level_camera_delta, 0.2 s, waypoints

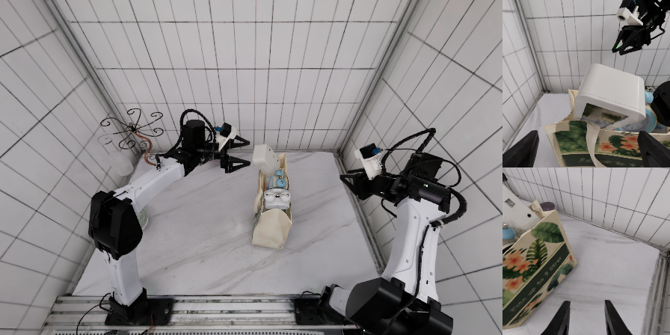R 307 487 383, -44 51 74, 87 2 50, 32. L -16 483 479, 99 12 4, 3 3 -100, 92. Camera 800, 0 76 65, 100 0 0

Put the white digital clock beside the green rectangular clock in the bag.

R500500500500500500501 L471486491496502507501
